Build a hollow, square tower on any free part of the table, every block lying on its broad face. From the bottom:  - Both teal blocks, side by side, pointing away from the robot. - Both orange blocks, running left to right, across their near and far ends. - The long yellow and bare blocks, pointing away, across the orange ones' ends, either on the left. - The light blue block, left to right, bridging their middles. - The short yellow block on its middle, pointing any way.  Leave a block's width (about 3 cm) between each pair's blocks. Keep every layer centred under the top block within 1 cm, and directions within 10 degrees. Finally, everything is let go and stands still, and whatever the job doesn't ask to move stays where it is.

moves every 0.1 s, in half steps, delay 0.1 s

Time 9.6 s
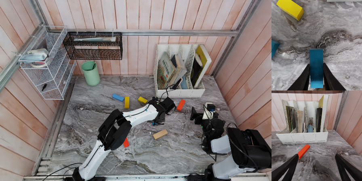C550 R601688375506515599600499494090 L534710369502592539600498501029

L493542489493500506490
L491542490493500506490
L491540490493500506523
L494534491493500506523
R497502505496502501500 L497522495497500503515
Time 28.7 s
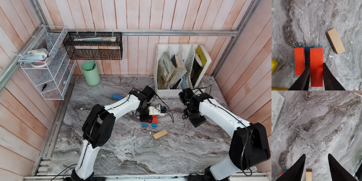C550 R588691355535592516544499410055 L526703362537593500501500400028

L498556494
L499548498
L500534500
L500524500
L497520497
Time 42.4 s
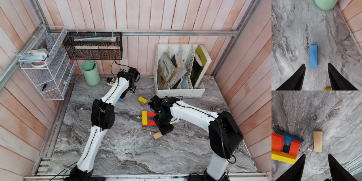C550 R541702346500600500544500410055 L477701412462586534544485588054

L495498497
L498498499
hold
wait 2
R506520498
R510542497
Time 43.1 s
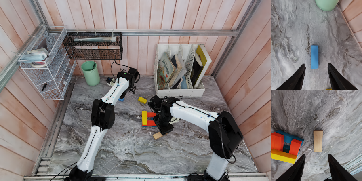C550 R541702346500600500544500410055 L476701411461586533545486588054

R512570497500498500500
R513588495
R506576500
R502554506
R499528511505498503500
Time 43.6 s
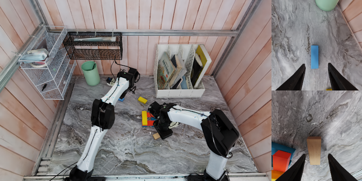C550 R542714344501600498544498410055 L476701411461586533545486588054

R502514506
R504510501
R510508497
R512508497
R513510495
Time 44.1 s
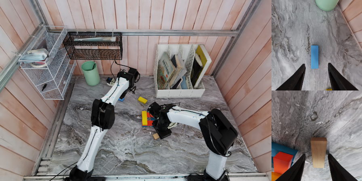C550 R540715346499600501544501410055 L476701411461586533545486588054

R511510495498498499464
R507508496498498499464
R504502501500498500480
R502500501500500500490
R502484501500500500490
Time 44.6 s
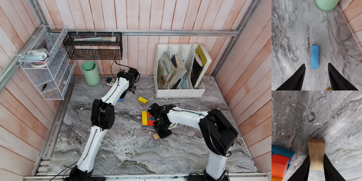C550 R541716345500600500545500411029 L476701411461586533545486588054

R502470501500502500490
R502428506500496500490
R499386511500492500490
R489380536503462503490
R486394549502434501490
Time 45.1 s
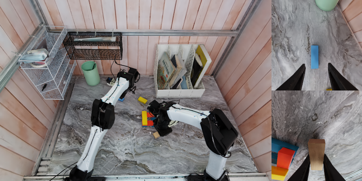C550 R540709346500600499549499413029 L476701411461586533545486588054

R487432553501412498490
R487466553496400493490
R488492551496394491490
R487498555496392491490
R487496553498396494490
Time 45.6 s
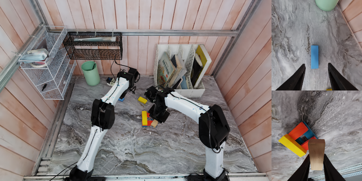C550 R535699359499600502585502448030 L476701411461586533545486588054

R483494554499400498490
R489496538499420498490
R494498526499440498490
R499494511499462498490
R500492506500478500490
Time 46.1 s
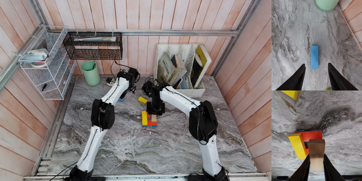C550 R532701368500600501600500496029 L476701411461586533545486588054

R499488504500490500490
R500490506
R498490507
R500490506
R499492504
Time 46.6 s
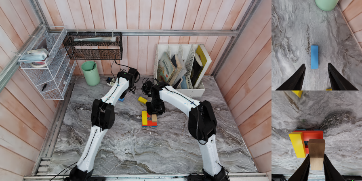C550 R532700368500600500600500503029 L476701411461586533545486588054

R501496502
hold
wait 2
R502512501 L494508502
R507524502 L489518505
R509542502 L483544506
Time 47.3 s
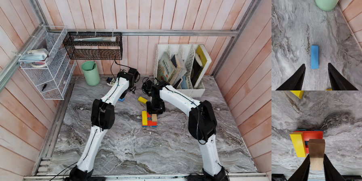C550 R533700369500600501600500503029 L476703411461586533545487588054

R508556500 L478558510
R502548499 L483556513
R497538503 L492544517507500496500
R495524503 L501518518511500495500
R497516503 L504510515509502496500
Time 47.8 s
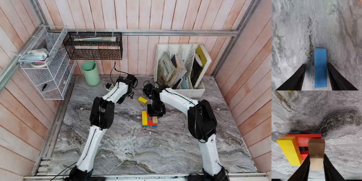C550 R534707368500600500600500502029 L472715411460586530545490589054

R498514501 L503508510505500497500
R499512498 L502508506
R501512496 L501508502
R501512496 L499510498
R501510496500498500522 L499510496
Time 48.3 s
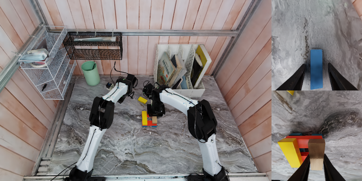C550 R534707369500600501600500502029 L473715413461585534545486588054

R497504497500500500522 L498510494
R497500497501500502516 L498504494498500499464
R496496499 L498498494498500499464
R497484497 L499494496498500499481
R497470497 L499492498498500499490
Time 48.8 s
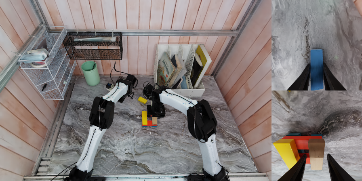C550 R534709369500600501600500502050 L473716413461586534545486588029

R501428498 L500476500499500498490
R504386499502498501500 L500460500499500498490
R552378503513482503500 L504412499499502498490
R605390499521466503500 L508370498501504498490
R652418495529452501507 L527376478500526500490
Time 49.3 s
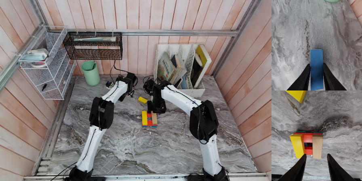C550 R536698369499600503600501507050 L474709413462586534545485588030

R656434511541444506507 L543412450495546503490
R636458522546436511507 L557454427489574507490
R618472531549430512500 L588452442500596500490
R596480535547432515500 L606448462509610494490
R579482535546434517500 L609446476514618490490
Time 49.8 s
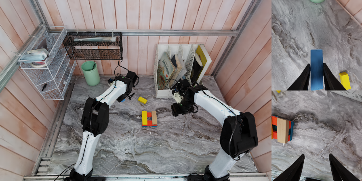C550 R570693367494598517594501533060 L479697400472588537572494569030

R547480531539444517500 L608452480516622490490
R522476527533454514500 L607462474514624492490
R496472524526468512500 L610466469514626492490
R484470517521478509500 L613466464513628493490
R482470511517486508500 L614466460512630491490
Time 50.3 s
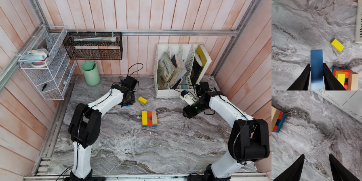C550 R582695370482595527583500556060 L495695389510590543599490498030

R486472508512492507500 L612466454512630491490
R487472505512494507500 L608470447512630489490
R487472505512496505500 L604472440510630489490
R489474505510498506500 L603474436508632490490
R493484504505498503500 L605480435508632490490
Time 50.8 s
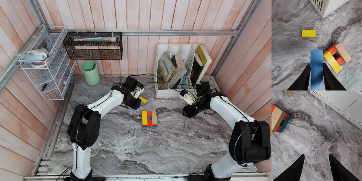C550 R581693371479593530581499558060 L508693382537589528576488437030

R497496503 L598500431502628491490
L586516424498622494490
L565516431497598495490
L549510442497576495490
L530500457494548493490
